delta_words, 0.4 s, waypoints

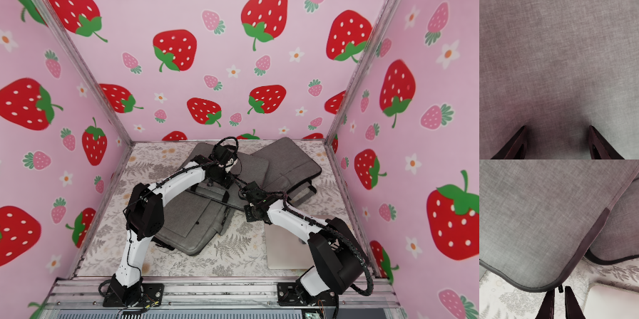R 47 823 378, -11 92 37, 97 3 23, 13. L -78 800 530, 23 91 35, 82 2 -57, 60. Camera 879, -2 78 63, 100 2 0

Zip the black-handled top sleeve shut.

R right 30 away 19 tipaway 2 ccw 25 tipright 1 close 4 L left 2 down 5 near 5 tipnear 1 cw 1 tipleft 1 open 1
